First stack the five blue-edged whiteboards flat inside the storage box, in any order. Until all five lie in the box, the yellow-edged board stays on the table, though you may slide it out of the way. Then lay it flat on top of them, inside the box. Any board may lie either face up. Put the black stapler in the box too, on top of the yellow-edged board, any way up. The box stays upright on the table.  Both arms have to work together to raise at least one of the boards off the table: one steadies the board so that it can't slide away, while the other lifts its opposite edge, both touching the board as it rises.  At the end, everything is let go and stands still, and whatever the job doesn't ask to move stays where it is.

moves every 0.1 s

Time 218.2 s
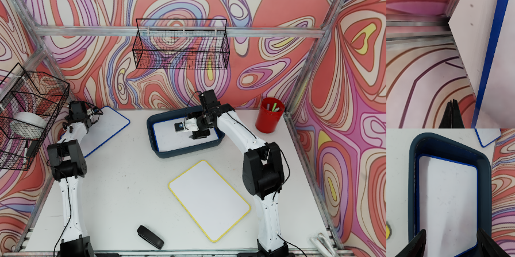C550 R494685404446578532482452586063 L340718445433552553543585470000

hold
hold
R500502500
R500502500
R498504498496503500500 L502503500500500499500
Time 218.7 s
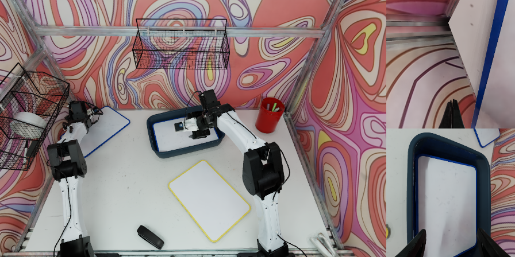C550 R494685404446578532482452586063 L340718445433552553543585470000

R496505496493507501500 L505505501499500498500
R493507493489511502500 L504508501
R490510490486514503500 L504510501
R486511487485515503500 L503511503
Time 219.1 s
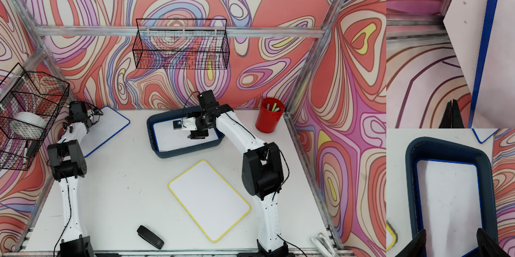C550 R492685403447578532493458591063 L341719444433554552544584468000

R485512485484515503500 L503513503
R486514485484516502500 L503514503
R488515485483516502500 L503516503
R489516485483516502500 L504524500499500498500
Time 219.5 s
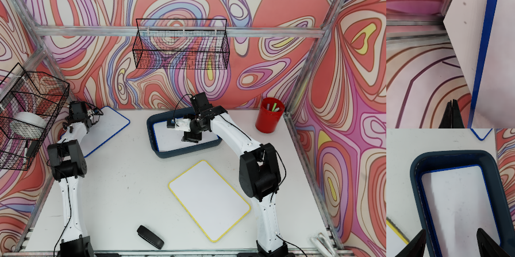C550 R487686399448580529507470595063 L341719444433554552544584468000

R489517485483517502500 L505533497496500497500
R489518485483517501500 L509539489493498495500
R489518484483517501500 L513543482490497492500
R489519484483517500500 L517541476489494490500
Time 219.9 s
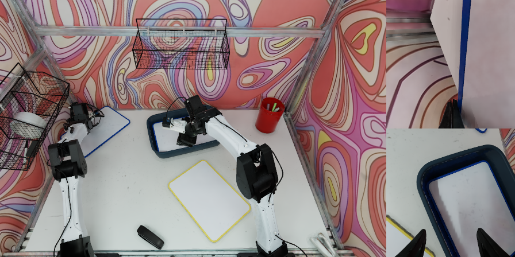C550 R483688395449582527523483596063 L342722443434557550546582468000

R489518484483517500500 L519533474489493489500
R490517484484517500500 L526534466486491487500
R490515484484518500500 L531535461484489485500
R490513485485518500500 L536531457484486482500
